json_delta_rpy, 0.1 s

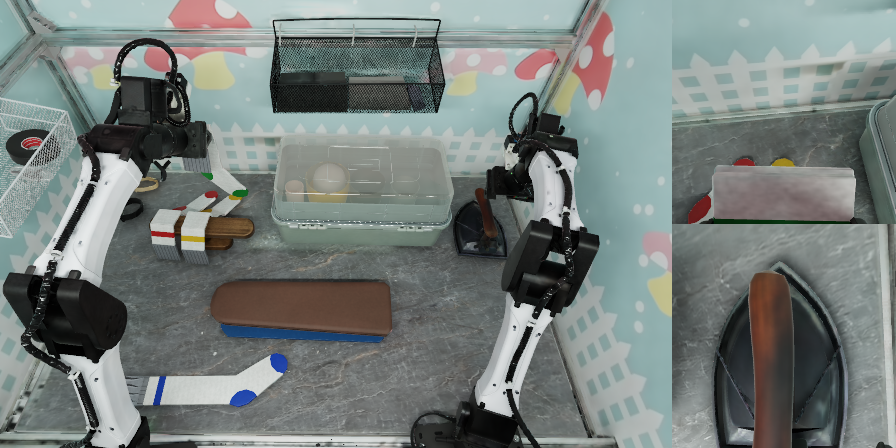R 492 -479 164, 38 -6 -92, -15 -99 0, 66. L 544 208 323, 78 -14 -61, -18 -98 0, 55. Camera -114 -30 871, 61 -6 -79, -7 -100 2

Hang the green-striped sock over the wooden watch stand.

{"left": {"position": {"x": 4.6, "y": -1.1, "z": -15.1}, "rotation": {"roll": 0.3, "pitch": 1.0, "yaw": 0.3}, "grip": 0.15}}
